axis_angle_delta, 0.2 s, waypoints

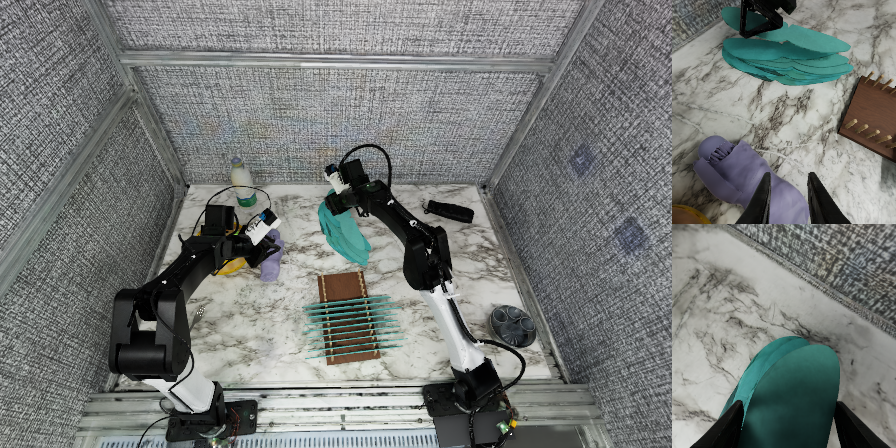R 602 -33 82, 57 33 -75, 53 -85 3, 68. L 397 162 136, 41 -66 -63, -84 -54 1, 25. Camera -123 50 896, 61 -7 -79, -8 -100 3

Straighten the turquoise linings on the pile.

right position: -0.2 -0.2 -2.9; rotation: -0.19 0.43 0.88 7.3; gripper: 6.5
left position: 0.0 0.0 0.0; gripper: 2.6
